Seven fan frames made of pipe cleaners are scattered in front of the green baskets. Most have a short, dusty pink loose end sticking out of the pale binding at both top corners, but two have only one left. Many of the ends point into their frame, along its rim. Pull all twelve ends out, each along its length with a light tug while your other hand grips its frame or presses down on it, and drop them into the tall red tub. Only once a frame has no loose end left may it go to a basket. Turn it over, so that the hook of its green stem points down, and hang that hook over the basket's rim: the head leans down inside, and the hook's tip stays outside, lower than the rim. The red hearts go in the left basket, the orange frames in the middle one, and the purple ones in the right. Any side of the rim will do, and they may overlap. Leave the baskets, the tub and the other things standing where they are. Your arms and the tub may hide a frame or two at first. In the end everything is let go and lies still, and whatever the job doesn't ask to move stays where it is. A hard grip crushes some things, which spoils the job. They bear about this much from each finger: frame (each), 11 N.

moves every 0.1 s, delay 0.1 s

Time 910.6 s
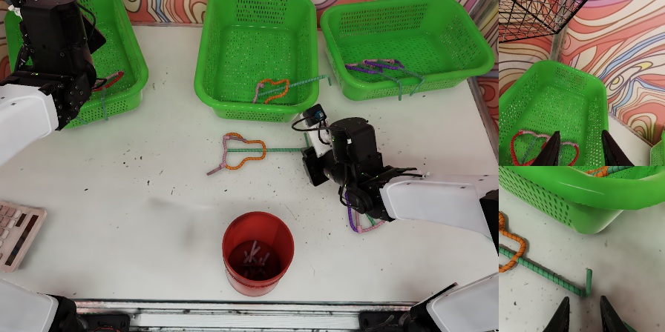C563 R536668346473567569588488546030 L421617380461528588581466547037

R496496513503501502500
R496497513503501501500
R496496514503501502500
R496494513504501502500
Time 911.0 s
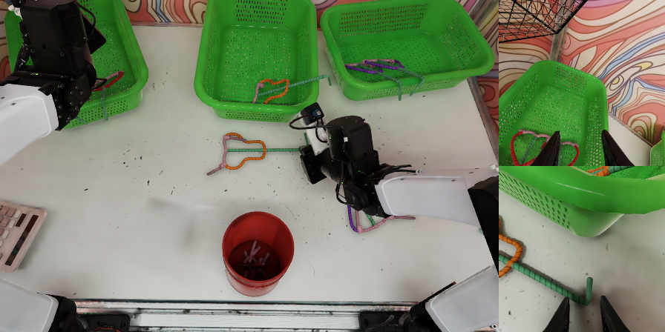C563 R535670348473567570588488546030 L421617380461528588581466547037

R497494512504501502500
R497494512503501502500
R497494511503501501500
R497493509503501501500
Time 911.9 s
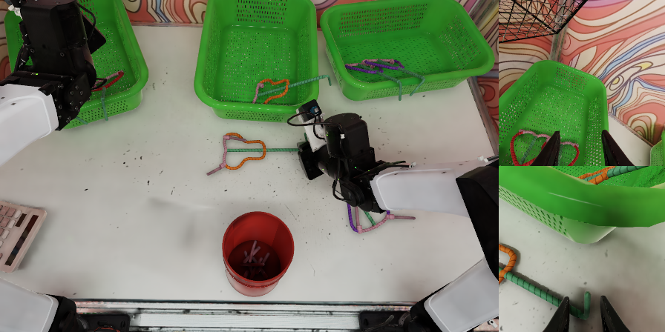C563 R535670351473565571588487545030 L421617380461528588581466547037

R499495504
R500498502
hold
hold
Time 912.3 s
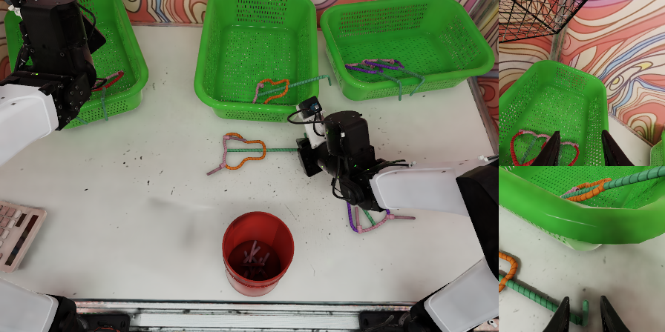C563 R534669352472563572589488545030 L421617380461528588581466547037

R500500500500500500477
R501501499499500499477
R501501500499500499489
R501501499
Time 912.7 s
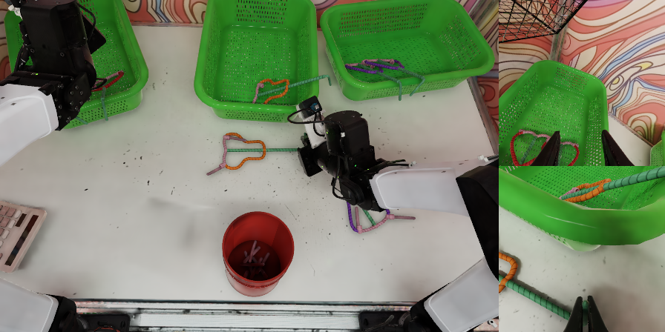C563 R534669352472563572589488545005 L421617380461528588581466547037

hold
R501502498
hold
hold
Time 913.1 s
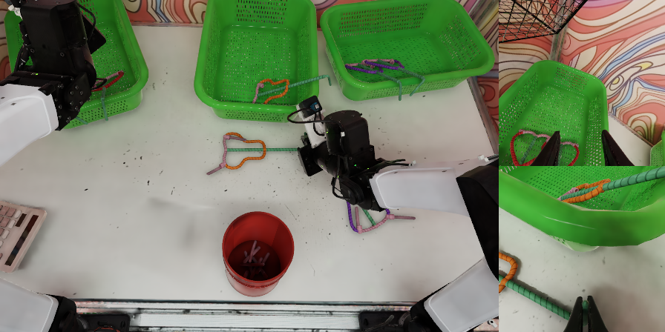C563 R534669352473563572589487544005 L421617380461528588581466547037

hold
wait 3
R500497497
R500494495
R500486491
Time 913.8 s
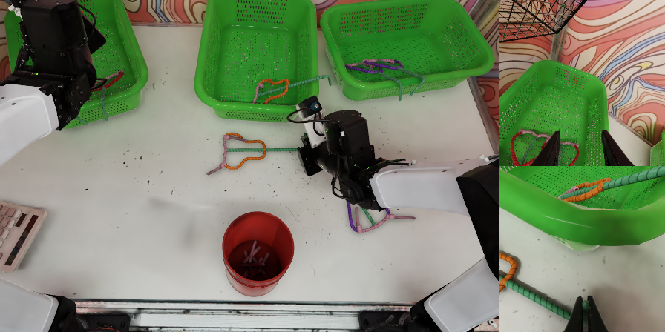C563 R534669352473564572589487545005 L421617380461528588581466547037

R501479487
R501471487
R499467486
R498472485
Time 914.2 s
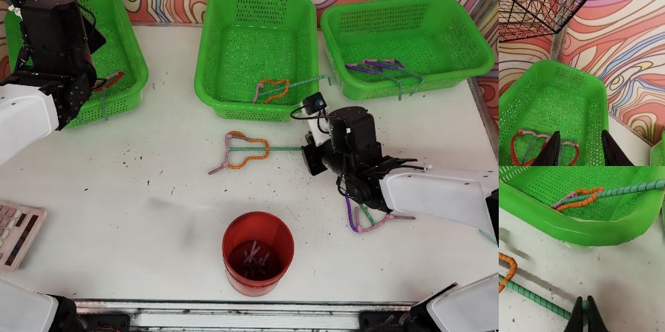C563 R535663350474564572589487544005 L421617380461528588581466547037

R497476485
R494473481498501504500
R490466476496501506500
R490468480496501507500
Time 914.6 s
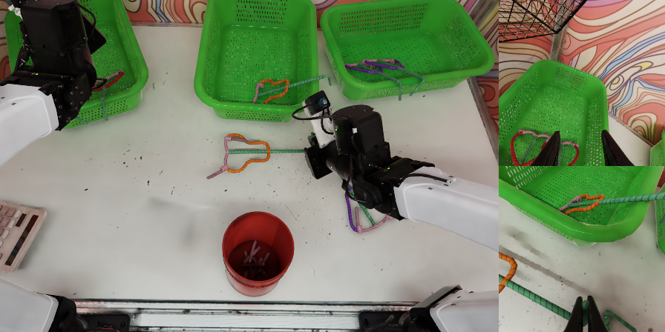C563 R535656344474566570588487545005 L421617380461528588581466547037

R487476486492503510500 L514493498505501499500
R484490489486505512500 L527487495510502498500
R484498490486504511500 L528485495511502498500
R479502493483504513500 L530477489514503497500
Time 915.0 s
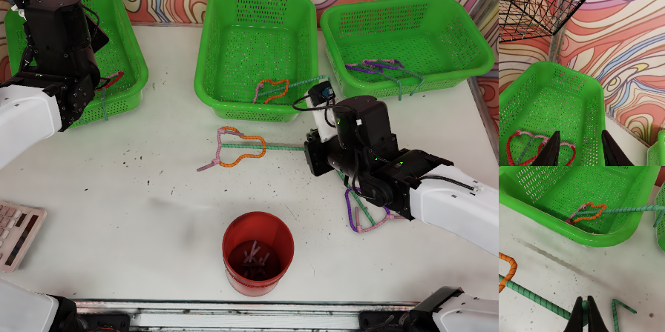C563 R532648341471568567591497542005 L424616380462526589582464545037

R476507496481504514500 L525465484518502496500
R478507498484503512500 L516465484516500496500
R477504498485504514500 L515457481518500495500
R476502497484505515500 L514454479519500494500
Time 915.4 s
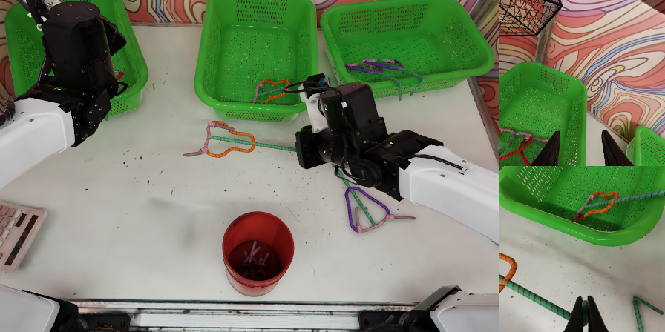C563 R527649341467575558592512537005 L432611377465517592582457538037

R477499499486504514500 L512461479517500495500
R474497500485505515500 L514460476518501494500
R473497498483506516500 L515460474518501493500
R477498498485505513500 L512468477515501494500
